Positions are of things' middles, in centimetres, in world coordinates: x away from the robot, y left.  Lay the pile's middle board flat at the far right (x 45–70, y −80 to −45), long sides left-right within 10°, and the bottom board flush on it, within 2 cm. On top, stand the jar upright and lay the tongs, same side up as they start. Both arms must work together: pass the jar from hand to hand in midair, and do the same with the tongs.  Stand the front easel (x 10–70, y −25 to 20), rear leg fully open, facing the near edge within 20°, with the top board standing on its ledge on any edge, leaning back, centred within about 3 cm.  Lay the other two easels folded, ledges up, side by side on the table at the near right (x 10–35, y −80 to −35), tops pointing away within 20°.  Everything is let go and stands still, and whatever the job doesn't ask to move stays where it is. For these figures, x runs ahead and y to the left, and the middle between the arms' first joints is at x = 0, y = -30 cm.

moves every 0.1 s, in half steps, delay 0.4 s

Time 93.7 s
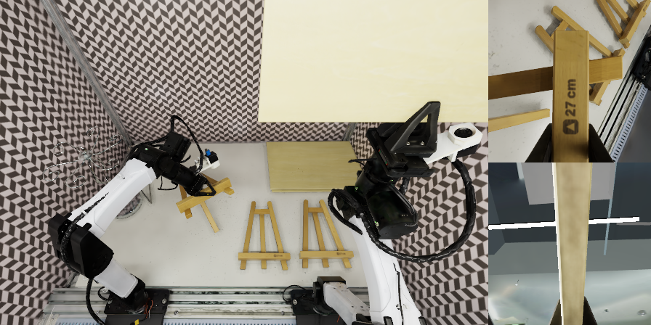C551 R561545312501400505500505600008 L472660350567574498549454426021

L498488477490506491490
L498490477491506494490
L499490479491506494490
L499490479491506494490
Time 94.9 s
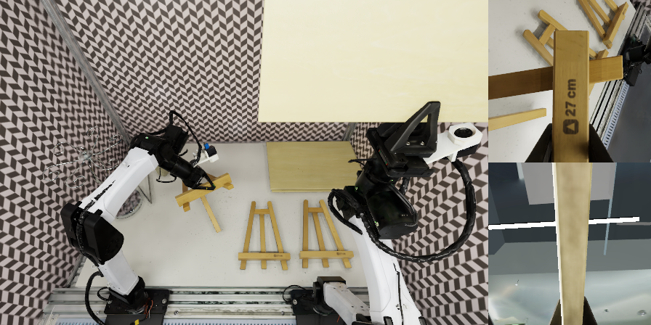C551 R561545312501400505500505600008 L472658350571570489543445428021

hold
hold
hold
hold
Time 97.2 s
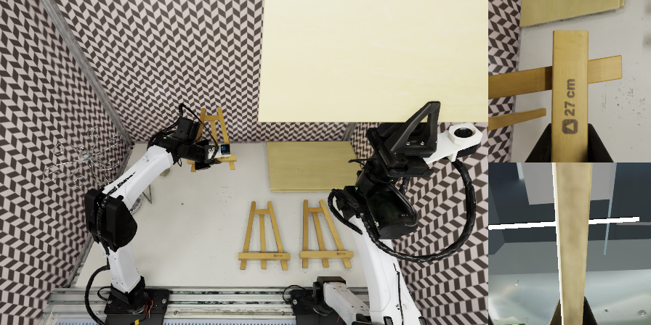C551 R561545312501400505500505600008 L474669390557570543502551414021

L492558554559506495490
L498554541547502495490
L501536527538500495490
L503524521535500492490
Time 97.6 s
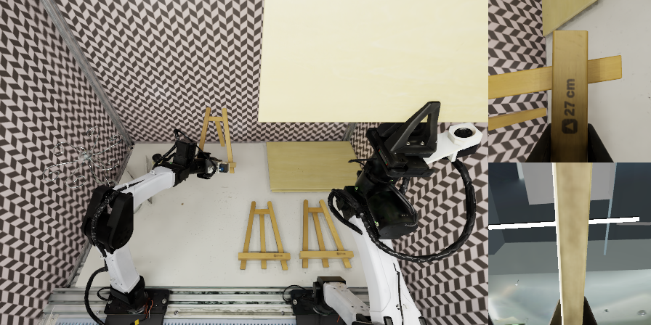C551 R561545312501400505500505600008 L472687397562553557494576435021

L500516515531498493490
L498522508524496494490
L495516497520496495490
L493514488516494496490
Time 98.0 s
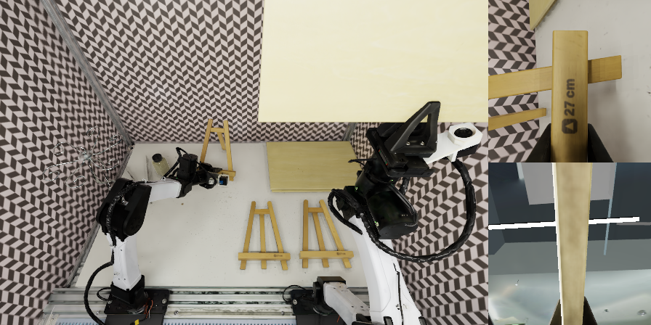C551 R561545312501400505500505600008 L471702399563549560492581443021

L491510477513494497490
L491508471511494497490
L489508470509494498490
L491508471509494498490
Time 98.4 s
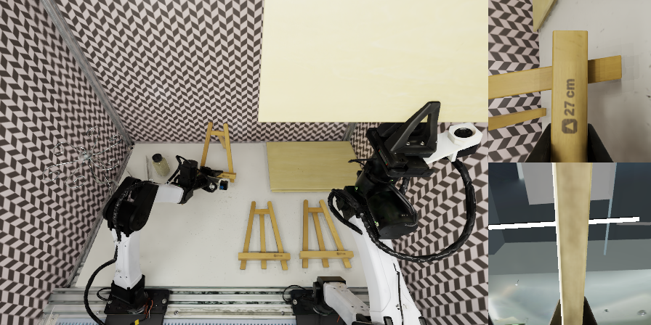C551 R561545312501400505500505600008 L471706399565543563493586449021

L492506473506494500490
L494508474504494499490
L495506480502494499490
L496506483500492500490
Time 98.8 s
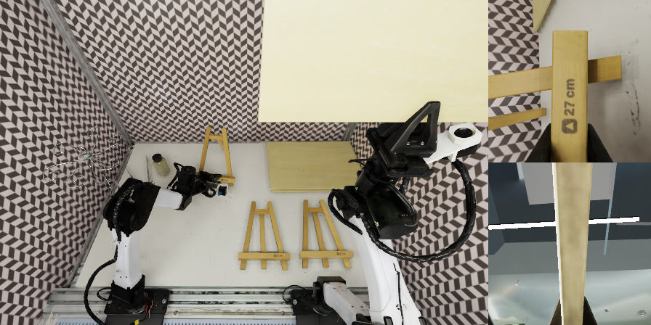C551 R561545312501400505500505600008 L470708395565540565493588453021

L495504486500492500490
L495504488500492500490
L497504489500494500536
L495504488500494500536
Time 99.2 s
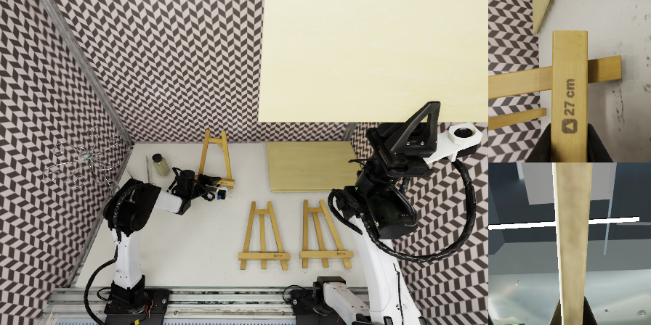C551 R561545312501400505500505600008 L470709393565539565493589454021

L497504489500494500529
L495500495500494500500
L495490503502494499500
L494486507502494499500
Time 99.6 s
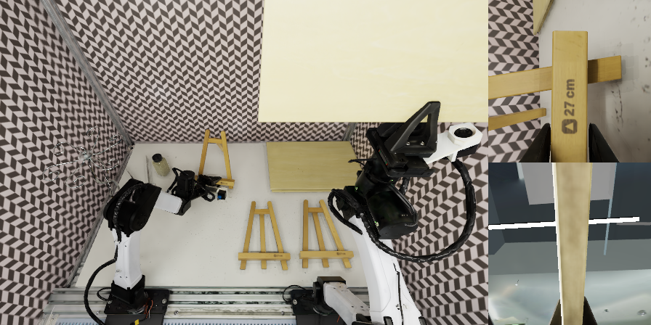C551 R561545312501400505500505600008 L470710392565539565493589454054

L495488503
L498490501
L500496500
hold
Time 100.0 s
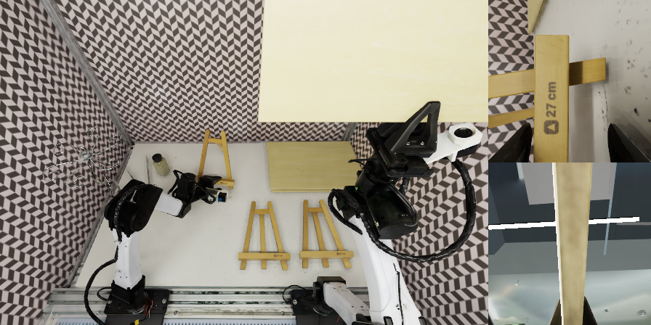C551 R561545312501400505500505600008 L470711391564540566493588453055

hold
hold
R480508505501504488492 L498498491498500500500
R463516509500508475492 L496496484496498499500
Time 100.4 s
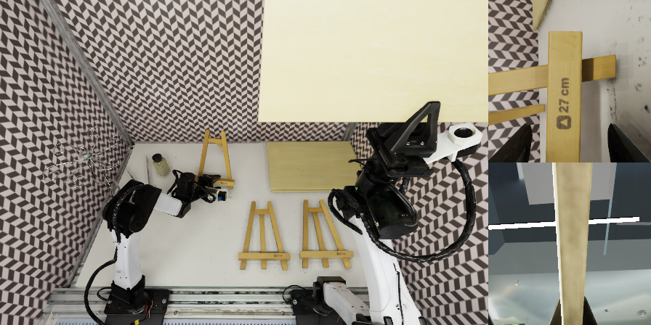C551 R561545312501400505500505600008 L469710392563539567495589454055

R442538541495514462492 L490486466489494493500
R429558575488518451492 L485478453483490485500
R422574602483518446492 L461474459472478474507
R422586620477518445492 L439478472461466467507
R425592625475516446492 L408488495453452459511
R428594618474516448492 L382500509448442454508
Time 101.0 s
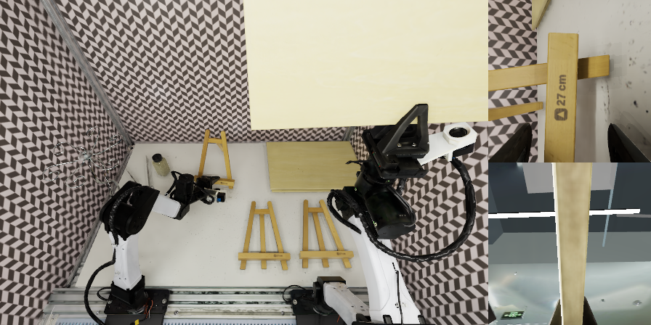C551 R555549314488401505504505600008 L468708387563539567498587451055

R433586599480512449492 L367512518446436451512
R436580589483510452492 L368518516445434449508
R439580585485506453492 L372516515450434446512
R442582588485504455492 L374512515455432443508
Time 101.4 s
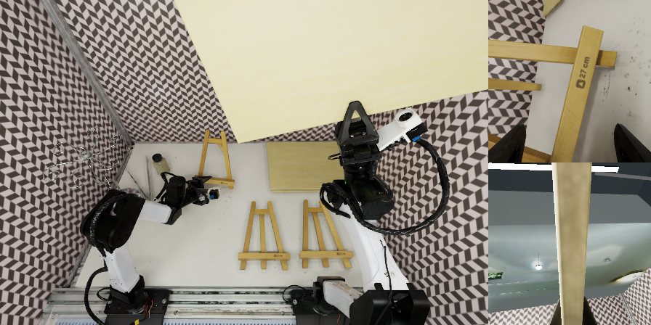C551 R543563337461411525514521597008 L457701384557539573524576440068

R443582586486502457492 L376510518461430443511
R444576583488500460492 L375510520465430442507
R446566575493498461492 L378508524473430444500
R448556567497496462492 L376502532479430445500
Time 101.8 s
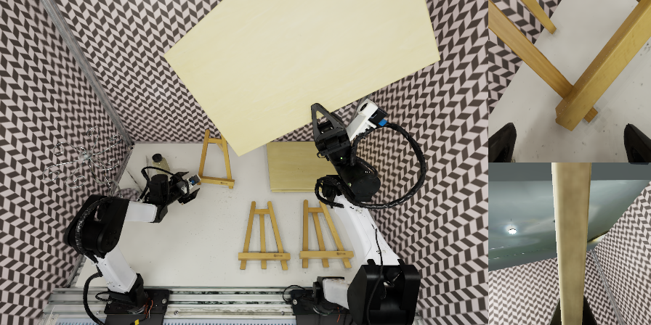C551 R534579354440429538522531593008 L437701388541543581562552441083

R451552564501494465492 L381496544488436449500
R451554564503492466492 L385492553495442455500
R452556566502490468492 L402500551497454464500
R453560569502490468492 L416510547497464470500
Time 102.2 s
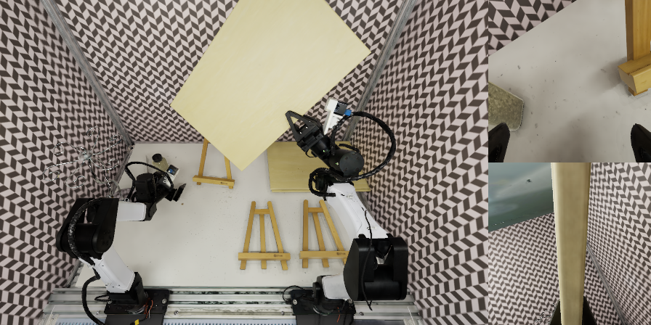C551 R524598371424453545526543587008 L418702391523546586590524464090

R455560569504488468492 L439514536499476481500
R455558569504486468492 L454512527499484487500
R455558569507482471492 L472512520500490494500
R456560567509480473492 L481508516499494498500
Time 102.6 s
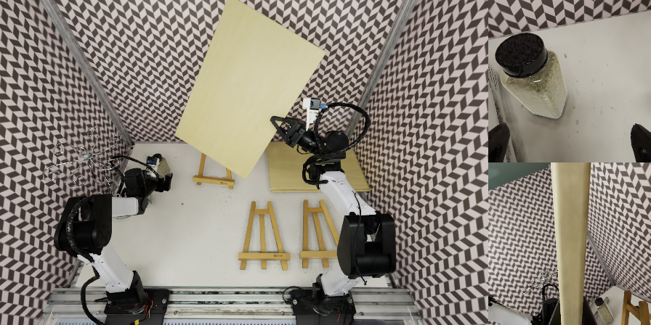C551 R516614384413474543526549583008 L403698398509543590599505488090

R456556565512478478492 L486508515
R457552561513478481492 L486510513
R459538556518478486492 L487512511
R461528548523478491492 L487514509
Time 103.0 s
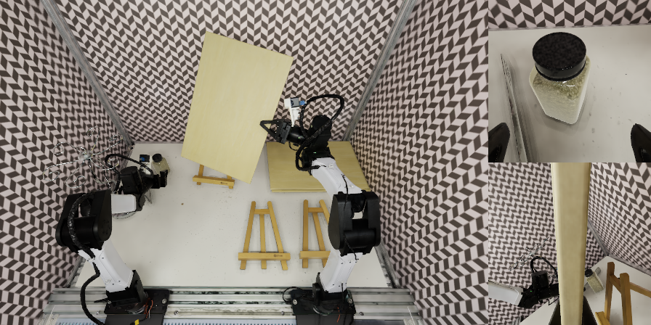C551 R510629397407492535525554581008 L399699400506543590600499494090

R466516537526478496492 L488512507
R468510527525478498492 L491510504
R473500518525482500492 L493504502
R476490512526484503492
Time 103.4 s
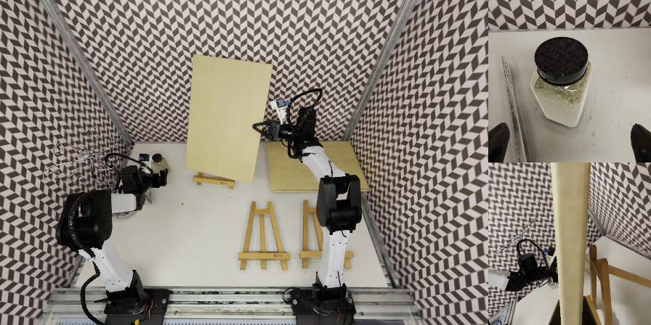C551 R504643409403502526522556580008 L399699401506542590600499494090

R481480503526488503492
R484472500528490503492
R487466495528492503492
R489462493528492503492
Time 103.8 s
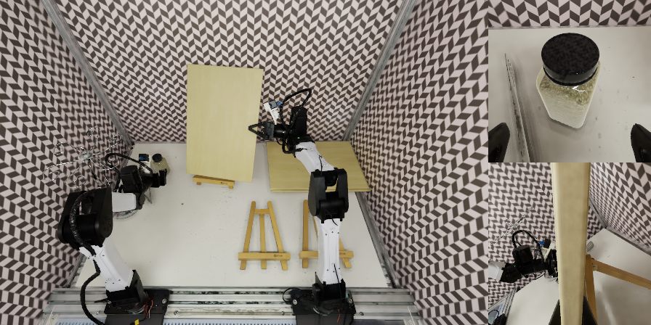C551 R501651415402503519517557581008 L397700401504543590600499496090

R489462493528492503492
R491464494526494503492
R491466494526494503492
R491466494526494503492
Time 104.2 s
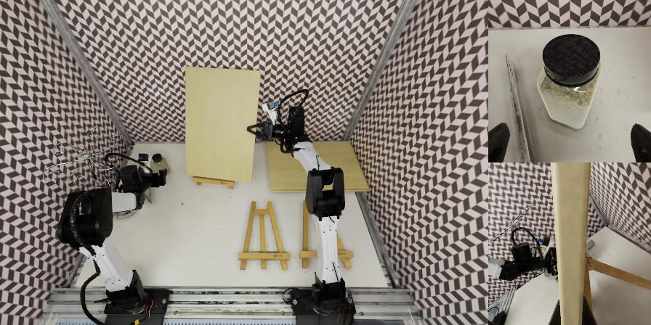C551 R500652416402503517516556581008 L397700401504543590600499496090

R491468496524494502492
R495474497520496503492
R497482497516498502492
R500492500510500502492
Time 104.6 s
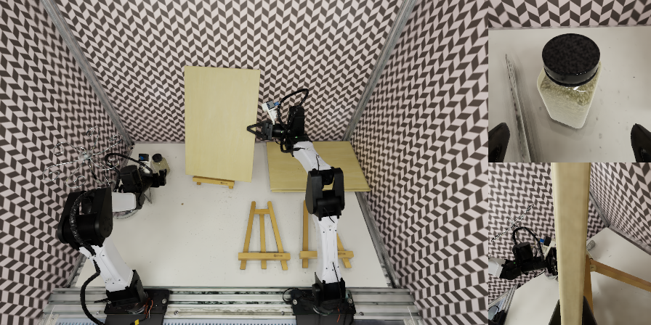C551 R500650416401502516515554583008 L397700401504543590600499495090

R501498502
R501502504
R503506505
R503510505492504500492
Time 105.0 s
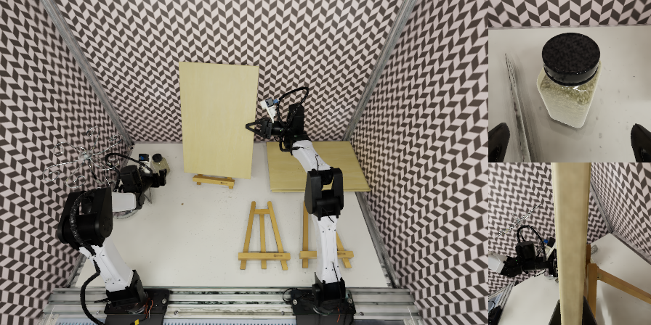C551 R499647415401500513511546588008 L397700401504543590600499495090

R503510505492504498492
R501510504494502499492
R501510502494502499492
R501508502
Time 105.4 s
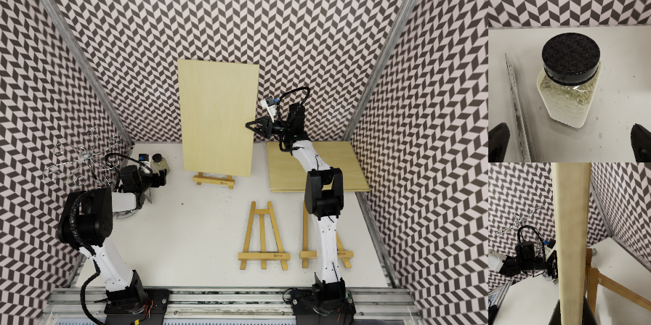C551 R499646415401499513511544589008 L397700401504543590600499495090

R501506502
R501504502
hold
hold
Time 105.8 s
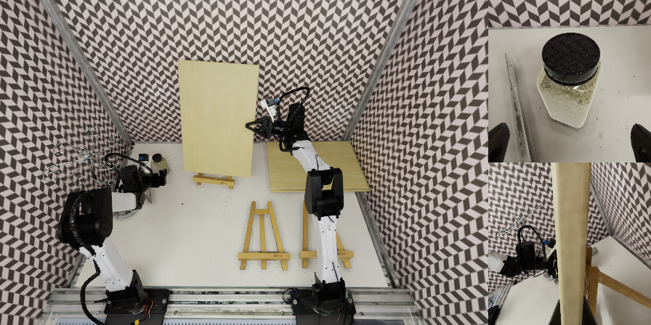C551 R499646415401499513511546588008 L397700401504543590600499495090

hold
hold
hold
hold
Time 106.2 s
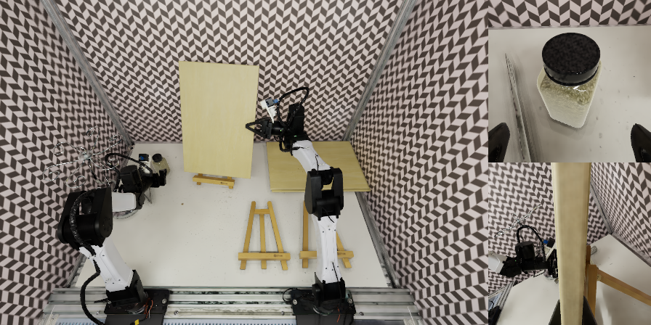C551 R499647415401500514512547587008 L397700401504543590600499495090

R498502501 L500504506
R495506505 L501506513
R487516509 L501510529
R480528515502498500492 L502512542
R477532517 L504510550
R474526512506496501492 L507512551
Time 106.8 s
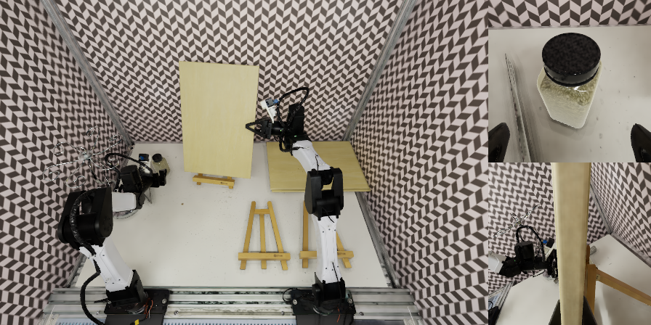C551 R499647415401500514512547587008 L397700402504544590600499495090

R479508503510496502492 L509510544
R485494496512498501492 L511510536
R487498495510498501492 L514508524
R489502495506498501492 L514508516
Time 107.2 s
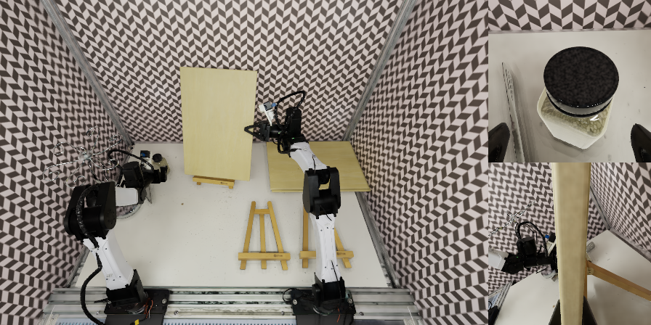C551 R497656418401501514512551585008 L396702410504543590600500496090

R491504494 L513506507
R493502494 L512506503
R491500494 L512506501
R491500496 L512504501
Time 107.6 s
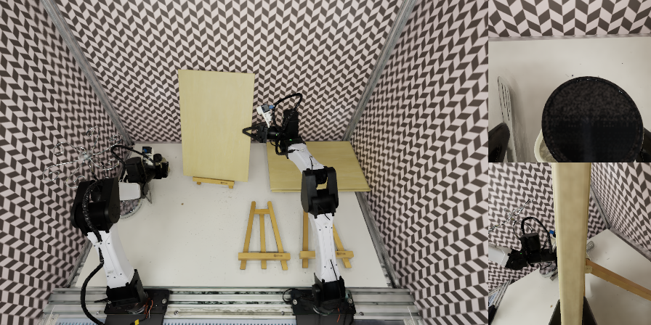C551 R495656417401501513512549586008 L396703415503543590600500496090

R491500496502498500540 L514504502
R493500496502498500540 L512502501
R493502496500498500537 L512502501
R493506496496498499509 L506502500
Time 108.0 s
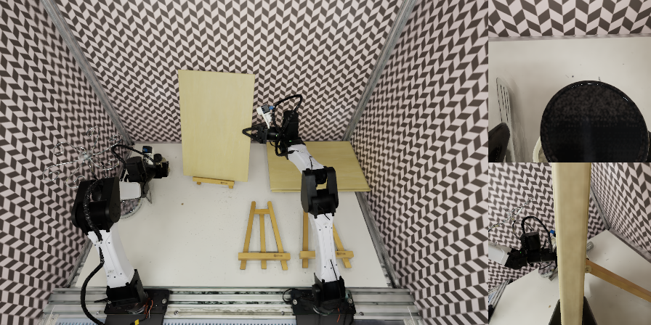C551 R495656417401500513512548587008 L396703415503543590600500496090

R497508497494498499505
R499508498494498499500
R500508500
R502506500
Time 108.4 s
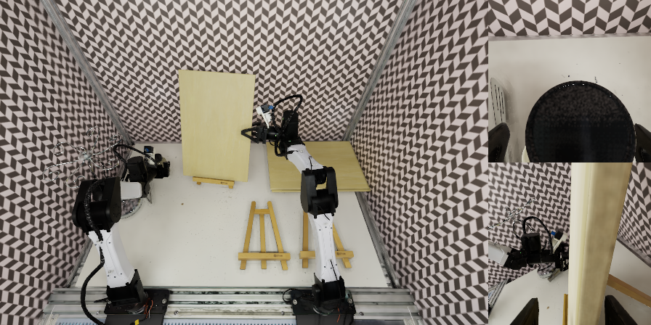C551 R495655417401499513511545589054 L397704415504543590600500495090

R502504500
hold
hold
hold
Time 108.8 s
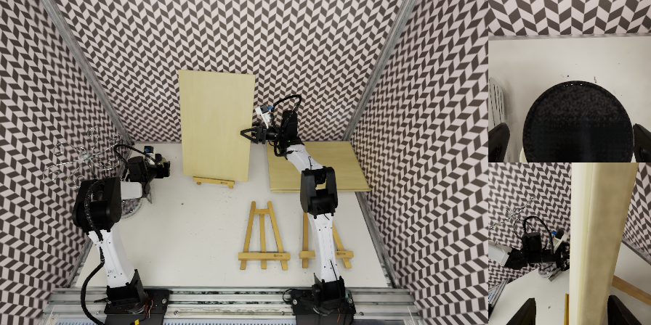C551 R494656417401500513511546588054 L397704415504543590600500496090

hold
hold
hold
hold
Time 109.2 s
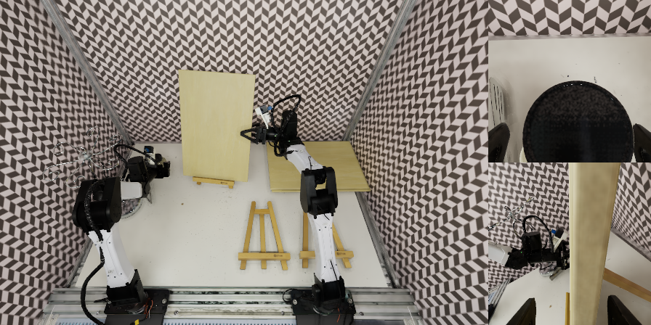C551 R494656417401501513511547587054 L397704415504543590600500496090

L500500500500500500460
L500500500500500500460
L500500500500500500460
L500500500500500500460
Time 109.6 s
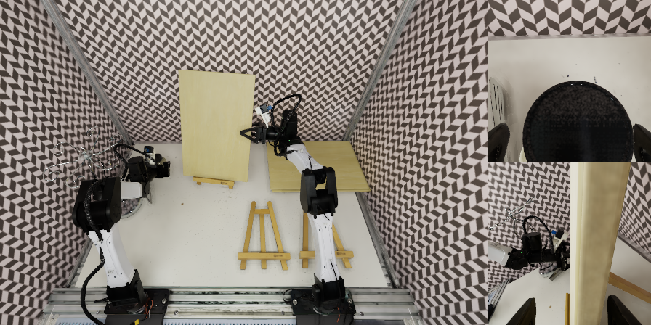C551 R494656417401500513511547588054 L397704415504543590600500496090

L500500500500500500460
L500500500500500500460
hold
hold
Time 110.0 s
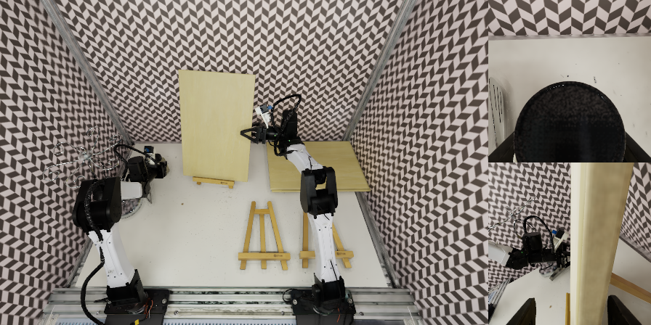C551 R494656417401500512511547588054 L397704415504543590600499496059

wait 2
L500502494496500501490
L501504490490500499490
L496476491492498500490
L492448492494494500490
L508430477496492501490
L523416469499492504490
L562416442499502504490
